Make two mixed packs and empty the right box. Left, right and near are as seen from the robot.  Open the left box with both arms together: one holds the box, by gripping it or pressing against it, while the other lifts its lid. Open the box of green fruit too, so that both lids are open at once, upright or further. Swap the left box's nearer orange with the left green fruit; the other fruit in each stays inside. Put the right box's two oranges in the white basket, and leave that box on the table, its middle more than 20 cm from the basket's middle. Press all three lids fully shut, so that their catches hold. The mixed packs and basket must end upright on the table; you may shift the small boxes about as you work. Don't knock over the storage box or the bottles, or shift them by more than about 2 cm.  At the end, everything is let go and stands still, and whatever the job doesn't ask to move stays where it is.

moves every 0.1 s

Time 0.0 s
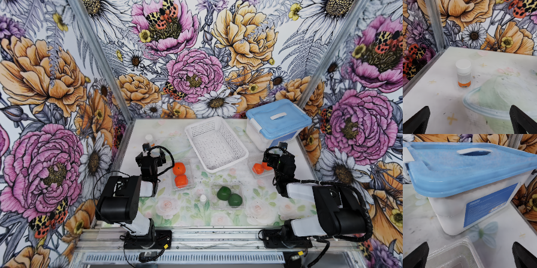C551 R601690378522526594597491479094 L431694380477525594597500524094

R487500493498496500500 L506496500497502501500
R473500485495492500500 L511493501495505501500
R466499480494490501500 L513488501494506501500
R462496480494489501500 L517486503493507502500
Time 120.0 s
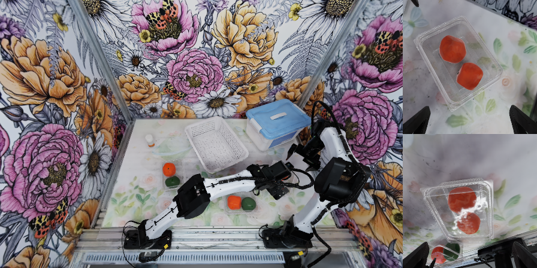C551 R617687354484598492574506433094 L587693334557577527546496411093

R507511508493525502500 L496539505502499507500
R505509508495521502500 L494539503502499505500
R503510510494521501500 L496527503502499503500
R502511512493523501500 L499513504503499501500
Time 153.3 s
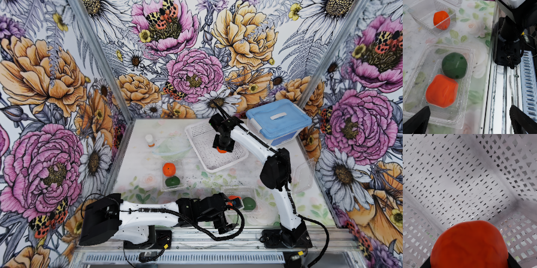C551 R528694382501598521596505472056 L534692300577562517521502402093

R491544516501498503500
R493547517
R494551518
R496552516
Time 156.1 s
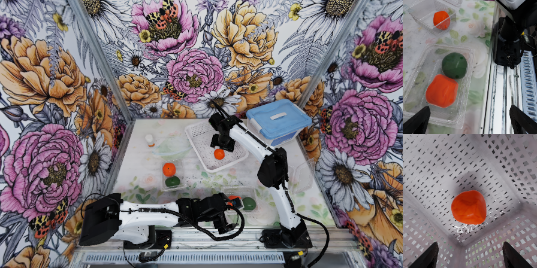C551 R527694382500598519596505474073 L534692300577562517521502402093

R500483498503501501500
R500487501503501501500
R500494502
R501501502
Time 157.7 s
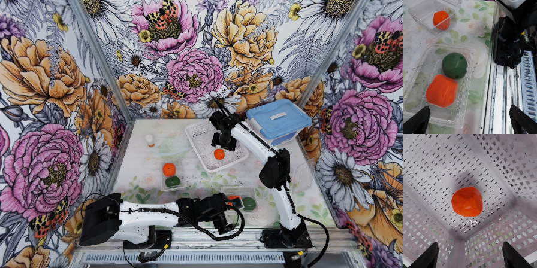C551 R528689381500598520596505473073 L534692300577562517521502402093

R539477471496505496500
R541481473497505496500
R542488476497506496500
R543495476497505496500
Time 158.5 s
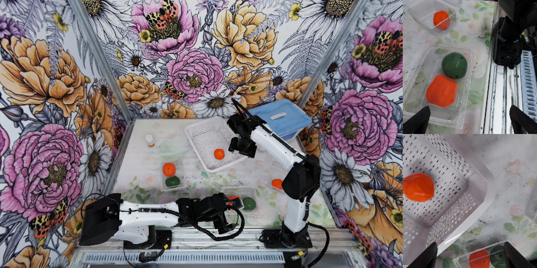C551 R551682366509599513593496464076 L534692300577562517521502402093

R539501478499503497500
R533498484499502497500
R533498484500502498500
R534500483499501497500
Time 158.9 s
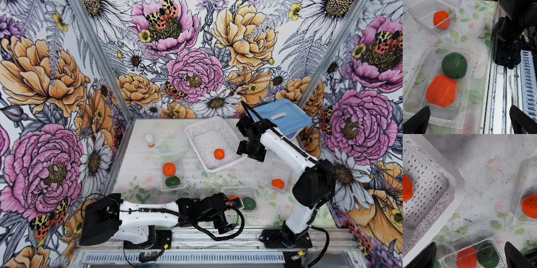C551 R561682360512599511591494460077 L534692300577562517521502402093

R541504476498502496500
R533500482499501497500
R532501483499501497500
R534503482498501497500
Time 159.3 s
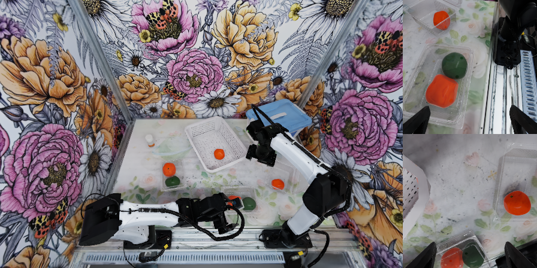C551 R571683354514599509590491457077 L534692300577562517521502402093

R541506476497502496500
R531504482498501497500
R529504483499501497500
R531508482498501497500
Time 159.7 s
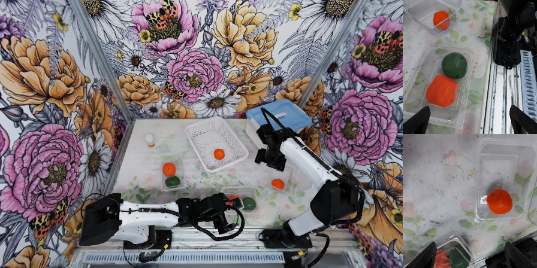C551 R582684349517598507588488454077 L534692300577562517521502402093

R535511479496501496500
R533512482497502496500
R527513486498501496500
R522514488498501497500
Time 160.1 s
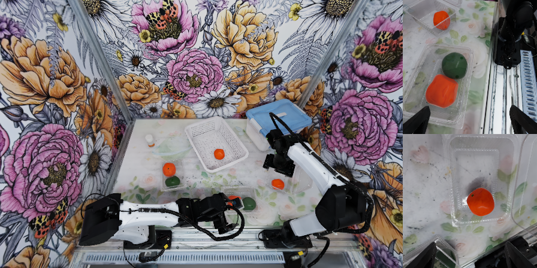C551 R590688344520598503586484451077 L534692300577562517521502402093

R518512491498500497500
R512511495
R508511498
R506512498
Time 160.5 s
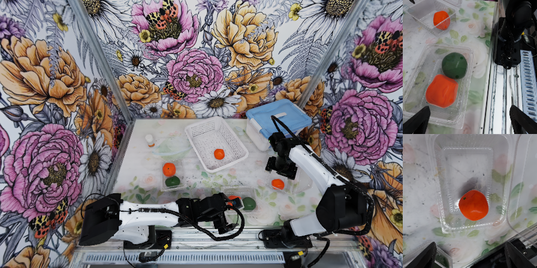C551 R594692343522597501585481451077 L534692300577562517521502402093

R506511499
R506511498
R506511499
R505511498501499500500
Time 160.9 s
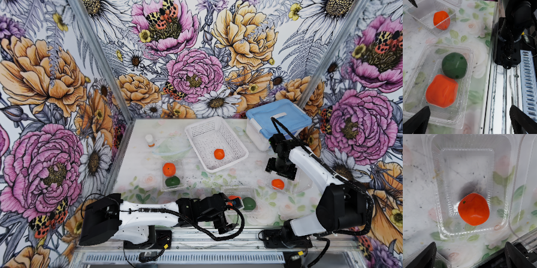C551 R595694343522597502585481451077 L534692300577562517521502402093

R504509498
R504506497
R503502498
R503502497
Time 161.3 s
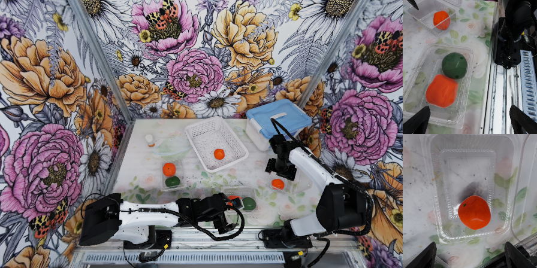C551 R596696343522597503585482451077 L534692300577562517521502402093

R503502496
R503502495
R502501496
R501500497
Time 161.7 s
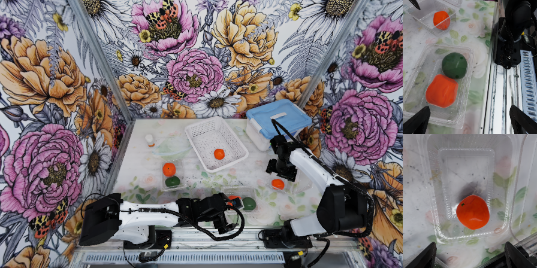C551 R596696343522597503585482451077 L534692300577562517521502402093

hold
hold
hold
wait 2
R496501492499502499500
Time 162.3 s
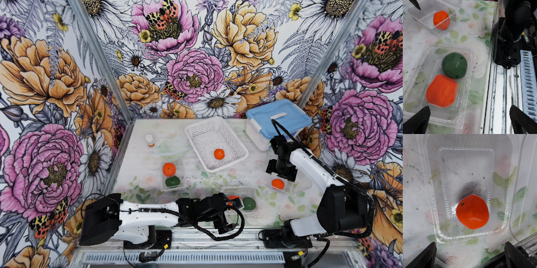C551 R596696342522597503586482452077 L534692300577562517521502402093

R492502485499503499500
R496516487
R502529492
R505529499
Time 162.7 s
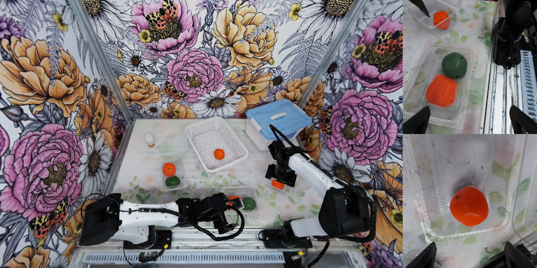C551 R596701337523597500585479451077 L534692300577562517521502402093

R506526506
R505524511
R505524509
R504523508
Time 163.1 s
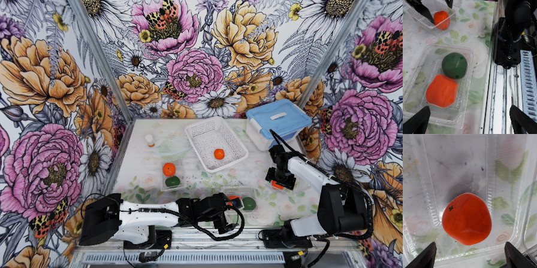C551 R598708337523597500584480449077 L534692300577562517521502402093

R504520509
R504519509
R504519509
R505519508
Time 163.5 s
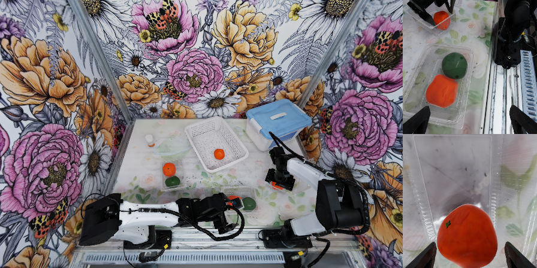C551 R600714339523597501584481449077 L534692300577562517521502402093

R504517507
R503515506
R501510505
R500507504
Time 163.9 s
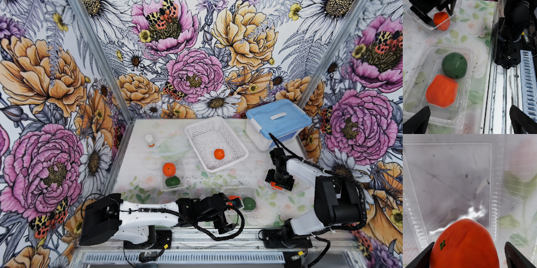C551 R601717340523597502584481449077 L534692300577562517521502402093

R500505502499499500495
R500505501499500500495
R500505500498500500491
R500504500498500500491
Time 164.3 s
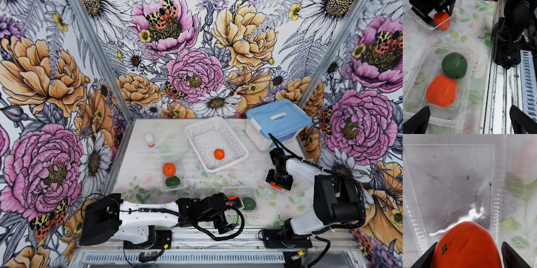C551 R601718340523597501584481450068 L534692300577562517521502402093

R500502500499500500491
R500500501500500500491
R500499501501500500491
R499499501501500500491
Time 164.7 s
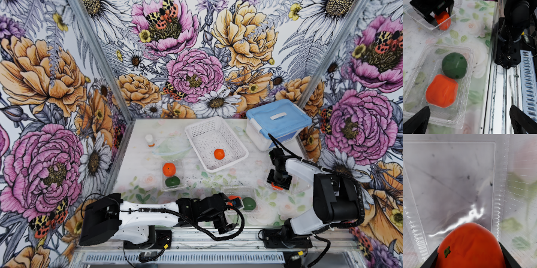C551 R601718340523597501584480450055 L534692300577562517521502402093

R499499501500500500491
R500499501500500500491
R500499500500500500495
R500499500500500500495
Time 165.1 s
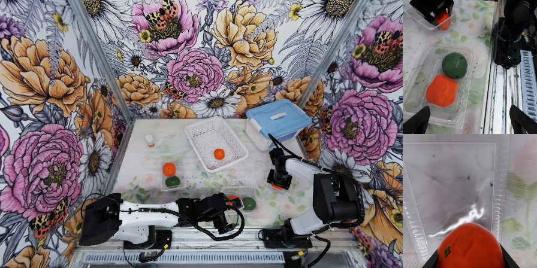C551 R601718340523597501584480450053 L534692300577562517521502402093

R498491500500500500495
R496483500500500500506
R493470500
R490460501
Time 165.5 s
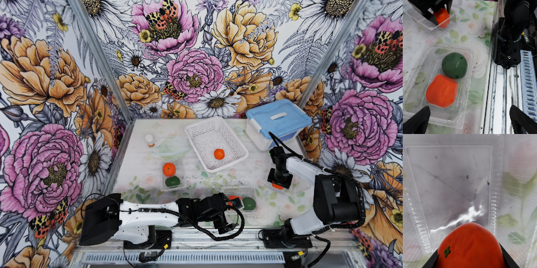C551 R601714341523597501584480450053 L534692300577562517521502402093

R486446498
R485438494
R490454490
R495474487497502500500
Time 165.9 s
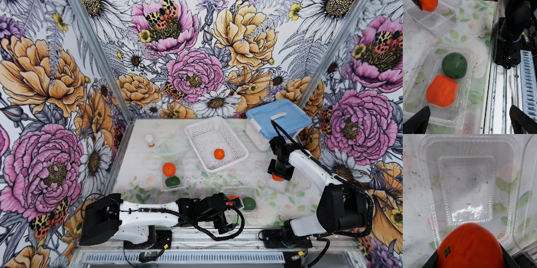C551 R596698344523597505585483450054 L534692300577562517521502402093

R500493484495502499500
R499497489496501500500
R499497494
R498497496
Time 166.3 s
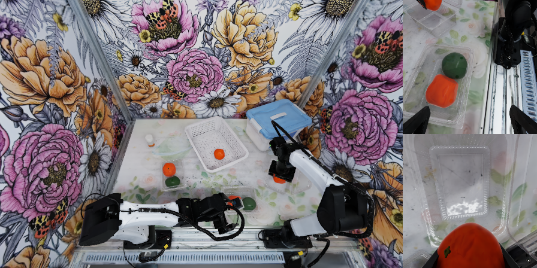C551 R597697341523597501584480450054 L534692300577562517521502402093

R498497498
R498497499
R499497500
R499498501
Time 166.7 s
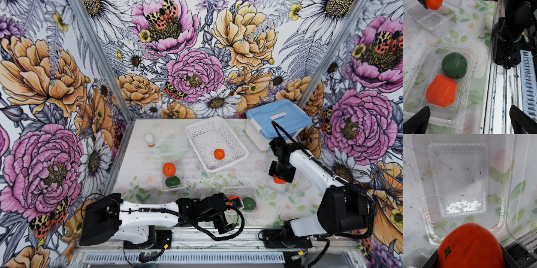C551 R597697340523597500584480450054 L534692300577562517521502402093

R499499501
R499499502
hold
hold
hold
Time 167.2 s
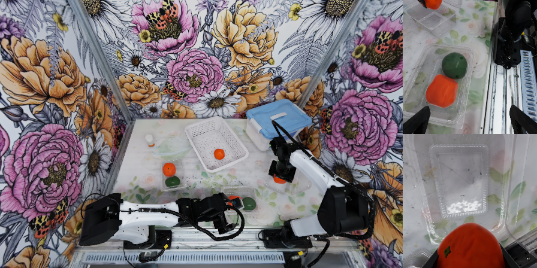C551 R596696340523597501584481449054 L534692300577562517521502402093

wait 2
R488496508502498500500
R476491516503496500500
R469488521504495500500
R468490522504496500500
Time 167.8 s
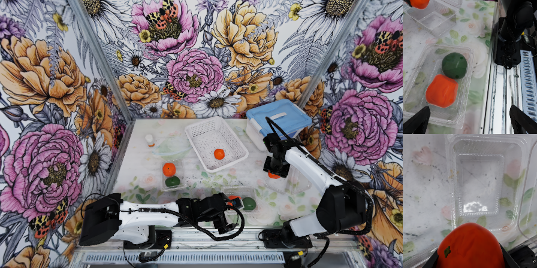C551 R588692346522597508587484454054 L534692300577562517521502402093

R469492520503497500500
R470492520502497499500
R470492521503497499500
R470493522503497499500
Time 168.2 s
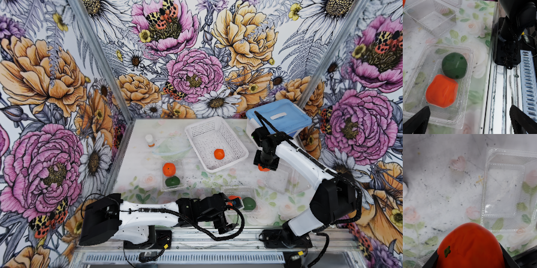C551 R578688353519597514590488458054 L534692300577562517521502402093

R471494521503497498500
R471494523504496498500
R471494524504496498500
R471494524504496498500
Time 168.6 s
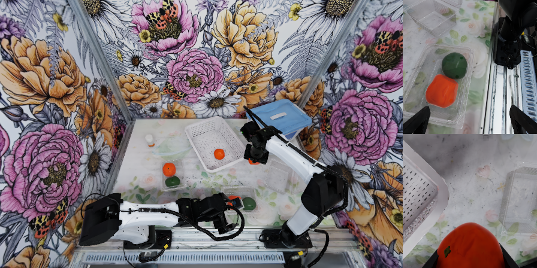C551 R565684361516597521593492464054 L534692300577562517521502402093

R470495525504496498500
R470496525504496497500
R470497525504496497500
R470498526504496497500
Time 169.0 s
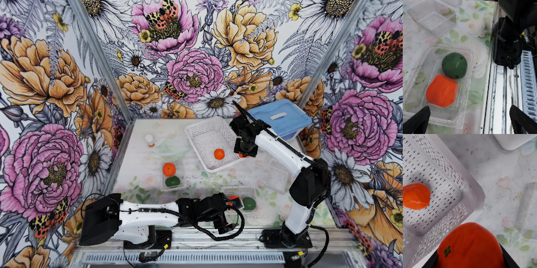C551 R553680369514596526595495469054 L534692300577562517521502402093

R470499527505496498500
R470500527504496498500
R470502527504496497500
R469504528505495497500
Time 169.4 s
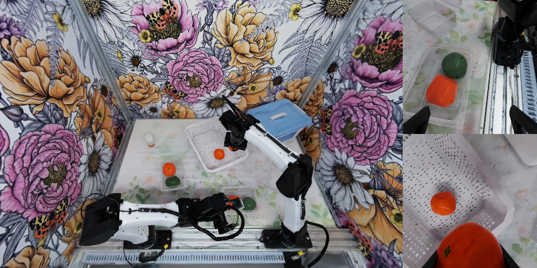C551 R541678377510594533597499474053 L534692300577562517521502402093

R472507526504495497500
R473511527504494497500
R473513530505494498500
R477515527504494497500
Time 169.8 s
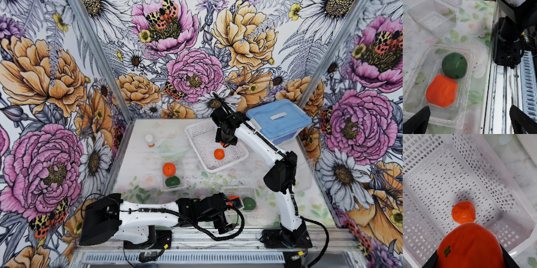C551 R531678384507592538598502479053 L534692300577562517521502402093

R479522529505494497500
R481528531506493498500
R485527529506494498500
R490534530505495499500
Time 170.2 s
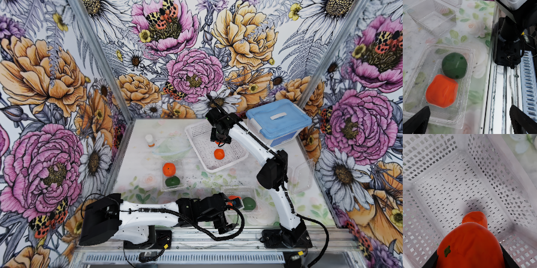C551 R525683391504591542599503485053 L534692300577562517521502402093

R495542530504497498500
R498550531502498498500
R500545527
R503546529
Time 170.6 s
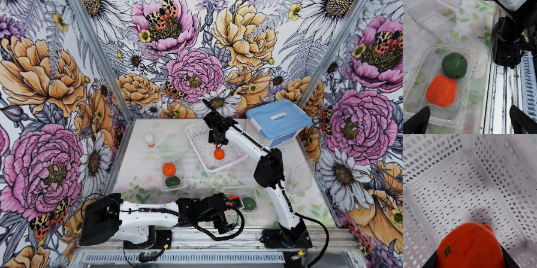C551 R523693397504590542599502488053 L534692300577562517521502402093

R504547529
R502541525
R502547525
R502550525
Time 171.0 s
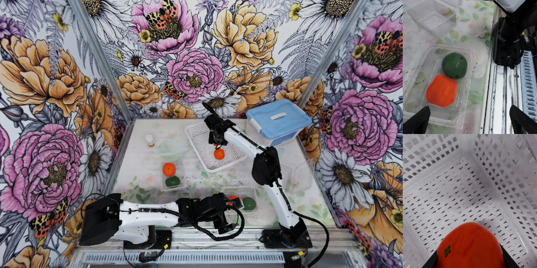C551 R524703402504590543599502487053 L534692300577562517521502402093

R502549526
R503548525
R502544525
R501530521
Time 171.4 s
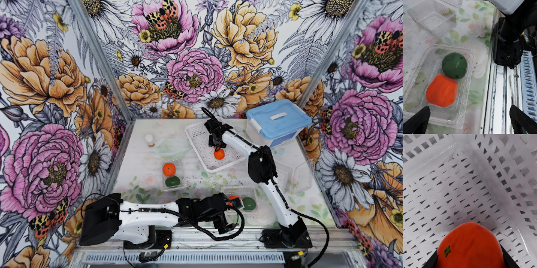C551 R524716406505591541599500487053 L534692300577562517521502402093

R500517517503499501500
R500509513503499501517
R501508511503500501517
R502509510502500501511
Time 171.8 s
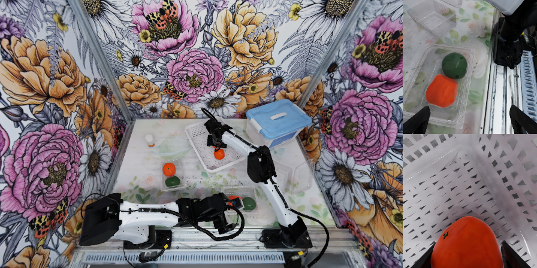C551 R524716408504590543599501488069 L534692300577562517521502402093

R502510509
R503511507
R503510504
R501494495
